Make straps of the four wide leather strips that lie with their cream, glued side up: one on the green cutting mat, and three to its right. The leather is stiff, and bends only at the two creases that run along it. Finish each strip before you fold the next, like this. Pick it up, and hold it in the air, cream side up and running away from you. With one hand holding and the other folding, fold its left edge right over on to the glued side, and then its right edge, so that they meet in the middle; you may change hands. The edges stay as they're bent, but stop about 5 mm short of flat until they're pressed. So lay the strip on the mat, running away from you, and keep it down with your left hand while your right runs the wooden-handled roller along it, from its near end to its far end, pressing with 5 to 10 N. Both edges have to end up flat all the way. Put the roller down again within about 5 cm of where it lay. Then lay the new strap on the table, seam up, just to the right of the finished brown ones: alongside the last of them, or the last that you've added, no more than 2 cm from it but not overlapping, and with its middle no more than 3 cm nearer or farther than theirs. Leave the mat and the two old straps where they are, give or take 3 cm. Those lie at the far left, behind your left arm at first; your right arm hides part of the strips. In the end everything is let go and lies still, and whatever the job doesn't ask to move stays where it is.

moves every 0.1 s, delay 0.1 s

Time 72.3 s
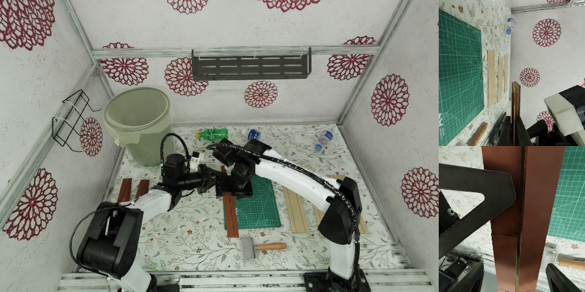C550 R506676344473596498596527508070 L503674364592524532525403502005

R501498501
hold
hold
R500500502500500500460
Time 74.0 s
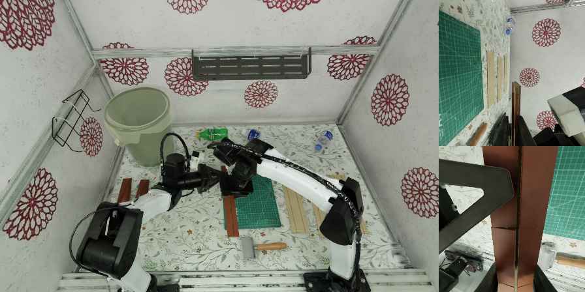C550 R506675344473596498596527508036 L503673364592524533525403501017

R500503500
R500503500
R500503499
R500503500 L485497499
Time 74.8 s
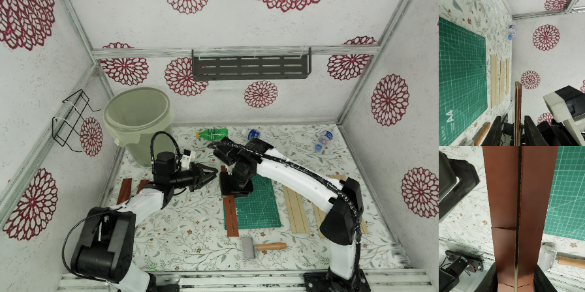C550 R506675344473596499596527508036 L494672366590526536527404501025

R506515512500500495500 L488520518492512515500
R511523521501500492500 L494534522489513519500
R515528529502500490500 L493544517485512520500
R514522527503500491500 L492543506486509517500
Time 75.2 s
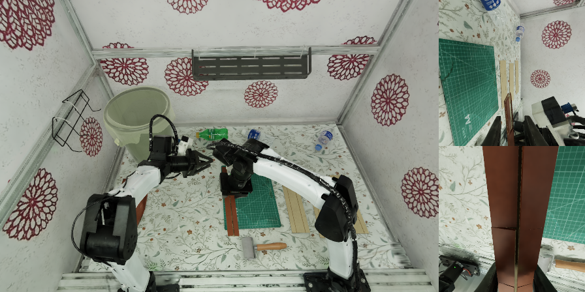C550 R508681347478598497597522506036 L490671377588538528540409497025

R513521527504499491500 L490540506486508517500
R513522527504498490500 L489539510486508518500
R511518525504498492500 L490534512488507516500
R513524526503499490500 L490536511488507517500
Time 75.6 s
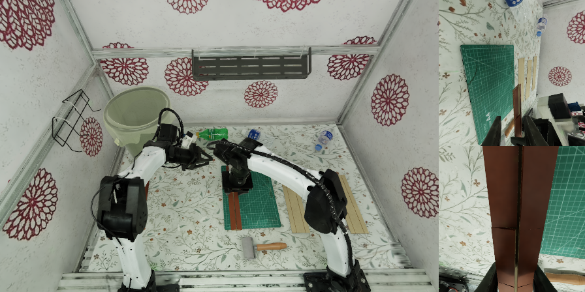C550 R511690355487599498599513505036 L489678385582554519555417499025

R514527526503499490500 L489538509486508518500
R511523524504498491500 L491534508487507516500
R511526521503498493500 L493530499488505512500
R509525520503498496500 L495526487487503508500
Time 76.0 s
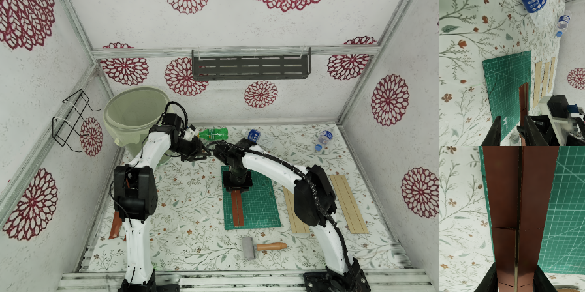C550 R515699361497600498600503504036 L486683393573567513567426498025

R508524519503498499500 L498520487489502505500
R508519514503498499500 L500516491492502503500
R507519509502498498500 L501516492493501501500
R504518506502498499500 L502516492493501501500
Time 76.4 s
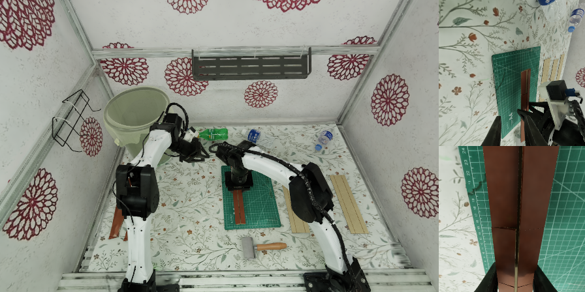C550 R517706366497600499600503504036 L484685392570571509571430499025

R503518505 L502516493493501500500
R504518504 L502516493493501500500
R504514504 L502513494494500500500
R504512504 L502508496496500500500
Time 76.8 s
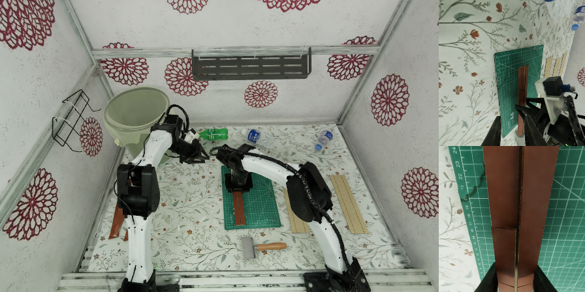C550 R516710366497600500600503505036 L484688391570572506572430501025

R504512503 L502502498
R504513502
R505512501
R506510501500499497500
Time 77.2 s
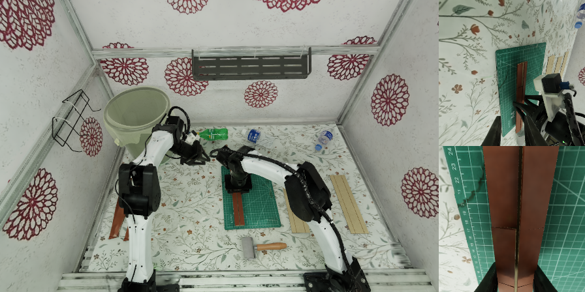C550 R516713367496600501600504505037 L485689391569572505572430502025

R505507501
R505505501
R505504501
R505504501
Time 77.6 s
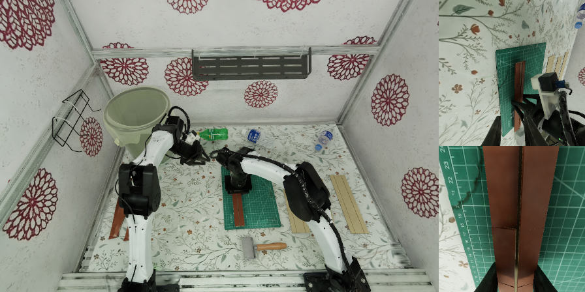C550 R516714367497600500600503505037 L485689391569572505572430502025

R505503501
R505503500
R504502500
R503502500
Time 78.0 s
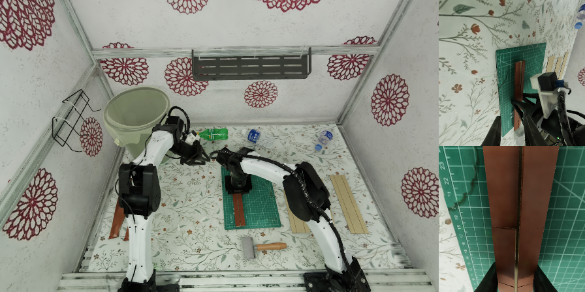C550 R517715367498600501600502505037 L485689391569572505572430503025

R502501500
hold
hold
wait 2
R500500499500500500530 L500500499500500500475
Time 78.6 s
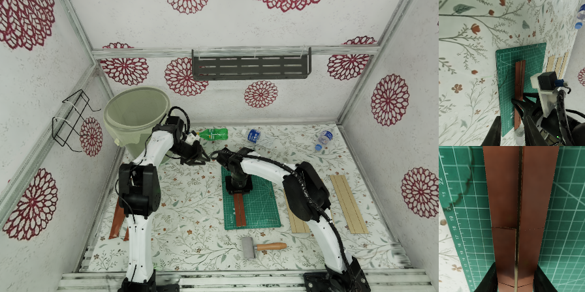C550 R517715367499600501600501506037 L485689391569572505572430503025

R500500499500500500530 L500500499500500500475
R500500500500500500519 L500500499500500500492
hold
hold
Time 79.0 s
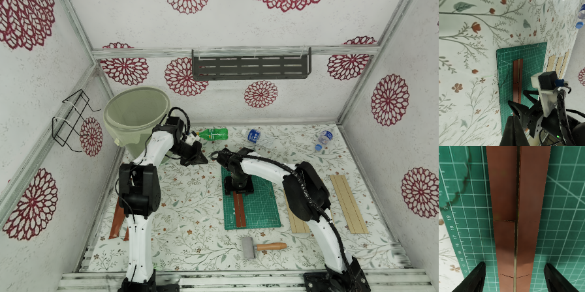C550 R518715367499600501600501506066 L485689390569572504572430503000

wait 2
R499489500 L500498500
R499479500 L500498500
R500469498502495503500 L500498500
R500462497505489506500 L500498500
R504459489508483510500
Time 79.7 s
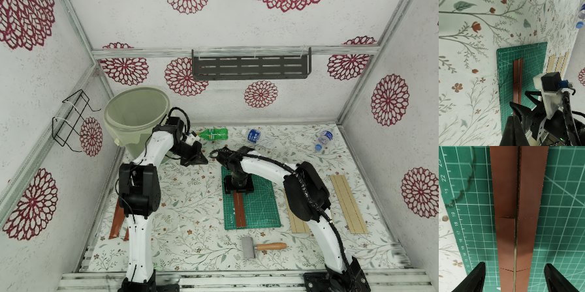C550 R518713367500600500600500508066 L485690390569572504572431503000

R505456484511479513500 L500498500
R503459481513477516500 L500498500
R499464482514476518500 L500498500
R497472480514475518500 L514502504
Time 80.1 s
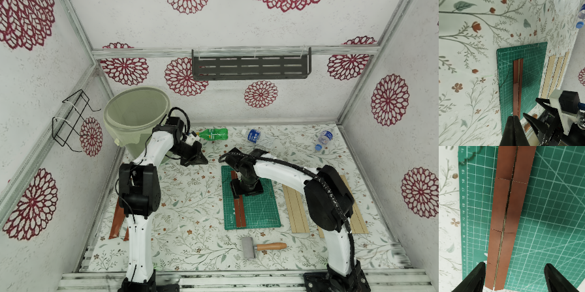C550 R524704358492599507596506529066 L485690390569572504572431503000

R496476479514474519500 L528506508
R495478478514473519500 L539510511
R493478478514473520500 L544515515
R493479478515473520500 L540521519
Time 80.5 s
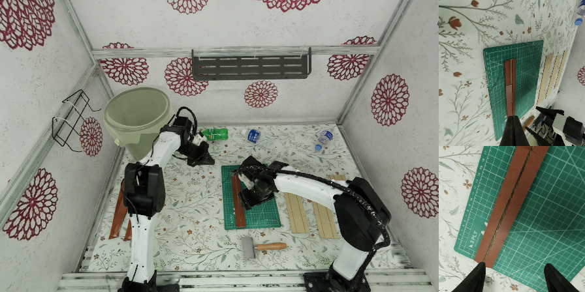C550 R528702350480597512587512548066 L494690390570571502571430502000

R493481477515473520500 L537523522
R494482476514473520500 L534526522501497501500
R494482477514473520500 L533528522502497501500
R494483477514473521500 L527534519502497501500
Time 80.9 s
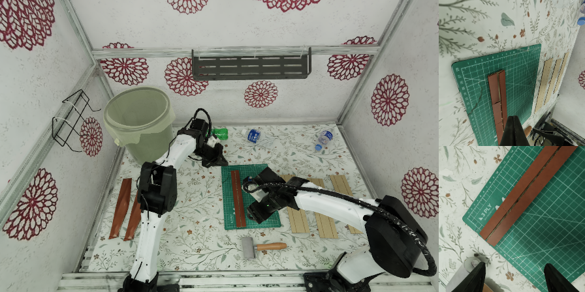C550 R532701340465592514571517569066 L507697393570571501571430503000

R495484475515473521500 L522539518502497501500
R495485474515472520500 L512531516503497501500
R495486474515472520500 L505522515503497501500
R495487474514471520500 L500511513504498501500
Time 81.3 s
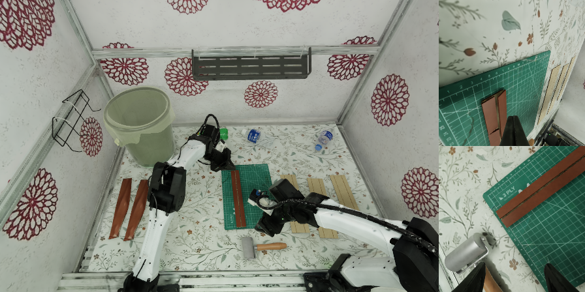C550 R535701331450586513551517585066 L515707394570571500571430504000

R496489473514471520500 L499507511504498501500
R496491472514471520500 L498507509503498502500
R497492471514471520500 L498508507
R496495471514470521500 L498508506
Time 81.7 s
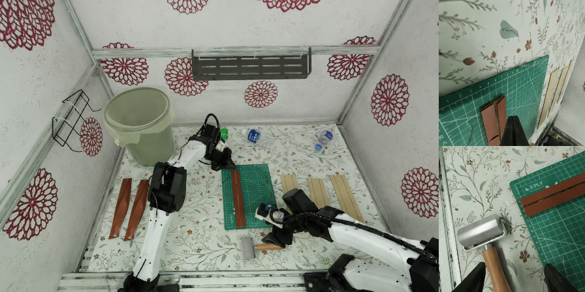C550 R538703322438578508528513595066 L515707396571571502571429503000

R496498472514470521500 L498508505
R492502478513474519500 L498508504
R489504485512478517500 L499507503
R486498493510484514500 L499507501
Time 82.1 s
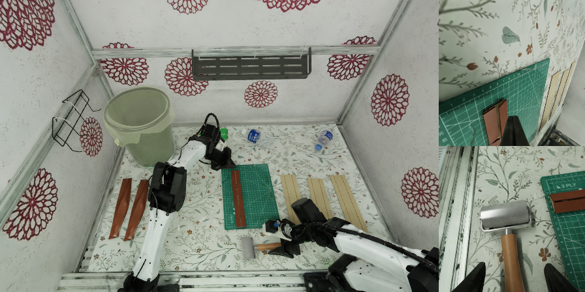C550 R541708313428569497502506600066 L515708397570572505572430503000

R485498499508489512500 L499504500
R484497502507493511500
R485500500504495510500
R487496499503496509500
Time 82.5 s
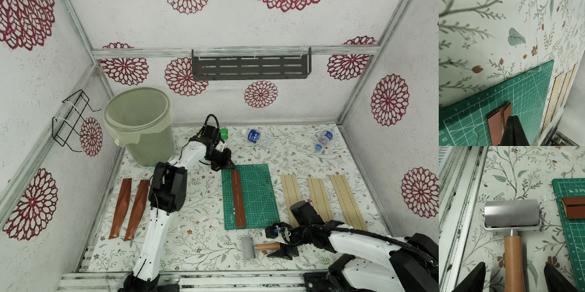C550 R540712313426567496496502600066 L515709397569572505572431503000

R487493499503496509500
R487493499503496508500
R488497497501496507500
R488498496500497507500
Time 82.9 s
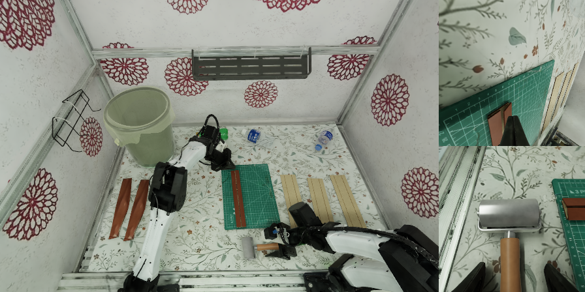C550 R538714314425566497495499600066 L514710397569572504572431503000

R488498497501497507500 L500498500
R489495497501498507500 L500498500
R492495497501498505500
R494496497500498504500
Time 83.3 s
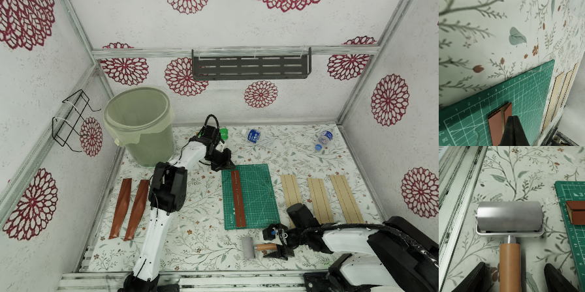C550 R536715314423564496494499600066 L514710397569572504572431504000

R495496497500498503500 L501498500
R495496496500498503500 L501498500
R496496496500498503500 L500498500
R497496497 L500498500
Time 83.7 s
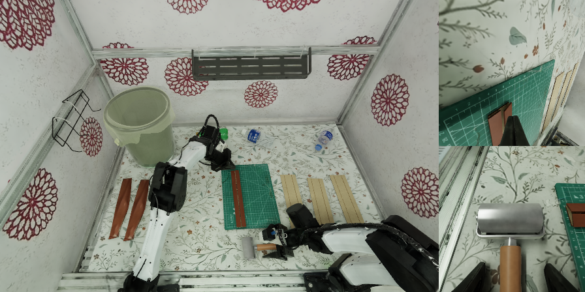C550 R536715313423563496493498600066 L514710397569572504572431504000

R497496498
R497497498
R497497498
R498497499
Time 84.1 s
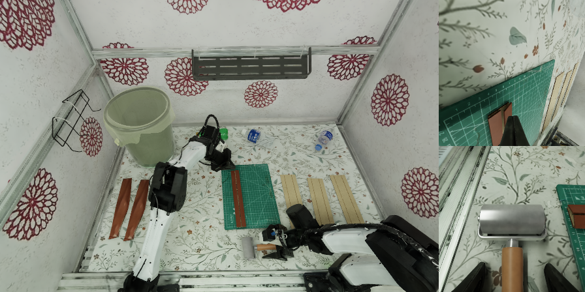C550 R536715313422563496493498600066 L514710397569572504572431504000

R499497499
R499498499
hold
hold
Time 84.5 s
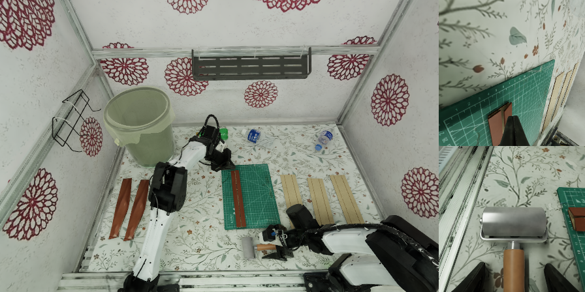C550 R535714313421562495492499600066 L514710397569572504572431504000

hold
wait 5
R500500501500501499460 L498503501
R500500501500501499460 L496507502500499499500
R500500501500500499460 L496510502
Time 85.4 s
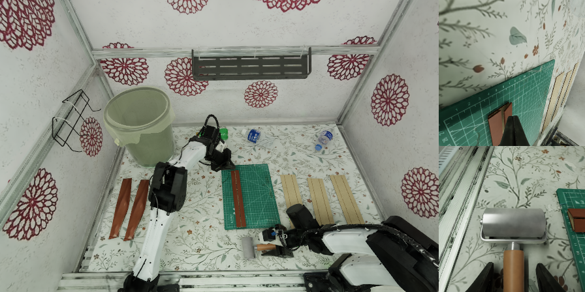C550 R535714313421561495492498600038 L514710397569572504572431504000

R501502500499500499473 L497510502
R501501501500501499478 L497508504
R501501501500501499478 L497509505
R501494501500500499478 L496510505
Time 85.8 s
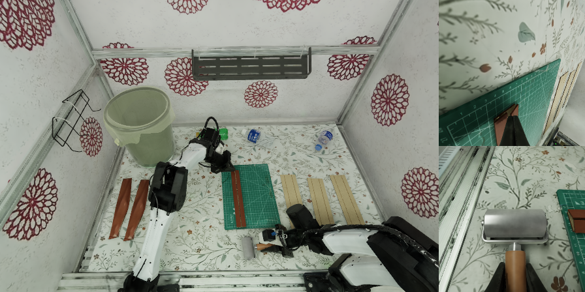C550 R535714313421561495492498600023 L514713396569572504572431504000

R501486501 L496511505
R501480501499504498490 L496511504
R498474502498508499490 L497511502
R494473504497514498490 L497510502
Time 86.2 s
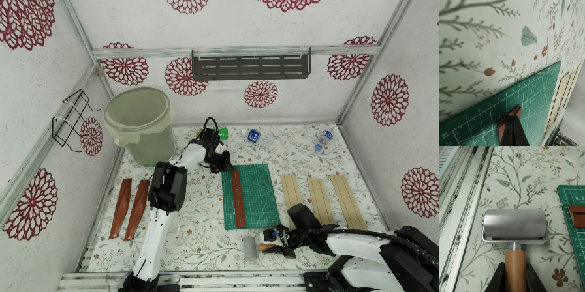C550 R537712312423564496495500600023 L514713397570572505572430504000

R492474506496520497490 L498509502
R491476509495524496490 L498508502
R491476512494528496490 L498508502
R490474517495530496490 L498508502
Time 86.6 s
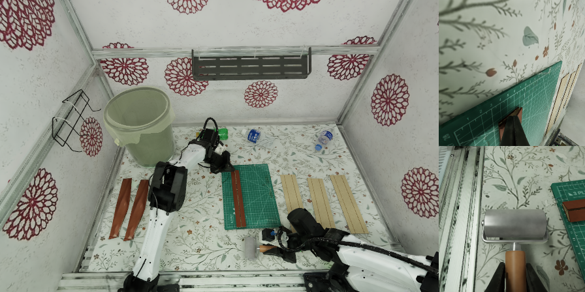C550 R537708309428570504510505599023 L514713397570571505571430504000

R488472519496532497490 L498508500
R486470521497532498490 L499508499
R485470522498533498490 L500505499
R484469523499533499490 L500504499
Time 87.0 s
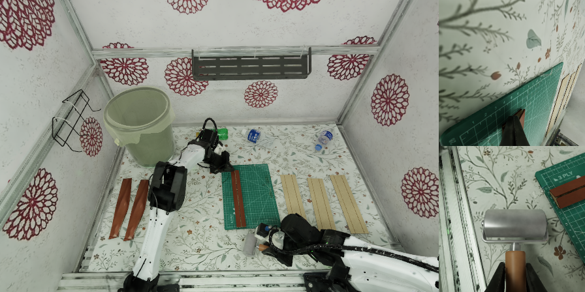C550 R536705310439578514535510593023 L513714398570571505571430504000

R484470523499533499490 L500504499
R483471523500533499490 L500504499
R483472523500534499490 L500504499
R482472523500533499490 L499504499
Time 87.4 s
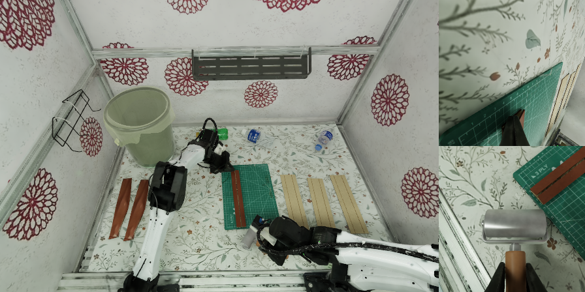C550 R534702312453585524560511580023 L513714398571571505571429503000

R482473523501533499490 L499504499
R482475523501533499490 L499504499
R483478522501532498490 L499503499
R484481522501532497490 L499503499
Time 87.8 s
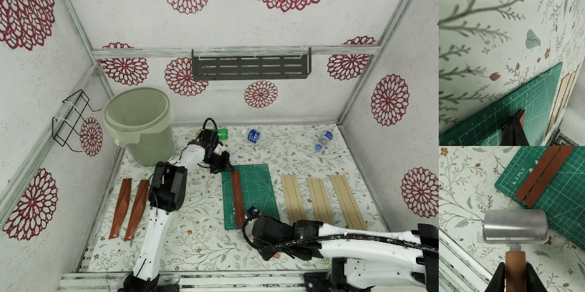C550 R529698315471591530582508556023 L513714398571571505571429503000

R485482521501532497490 L499503499
R485485520502531496490 L499503499
R487488519502530495490 L499503499
R489496519502529494490 L499503499
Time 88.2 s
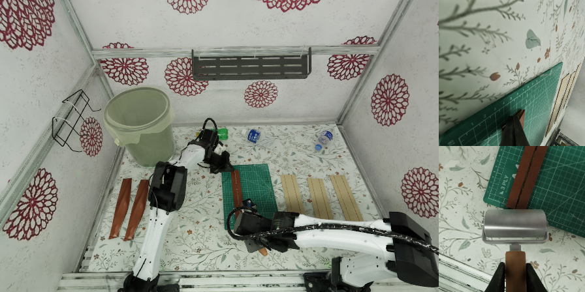C550 R525697318485594530594504534023 L513714398571571505571429503000

R492503518502528494490 L499503499
R496509515504520496490 L499503499
R500510514506513498490 L499503499
R500504513507507500490 L499503499
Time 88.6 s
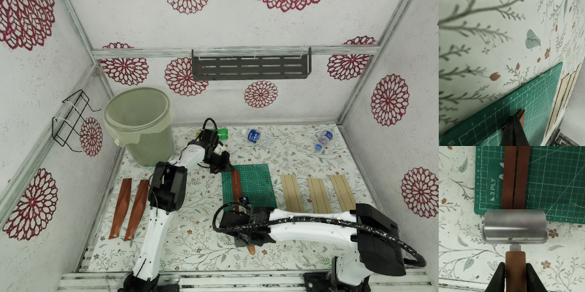C550 R522701320498596527599499512023 L513714398571571505571429503000

R500504514508505500490 L500502499
R499507513508503500490 L500502499
R500508513508502499490 L500502499
R500508513508502499490 L499502500
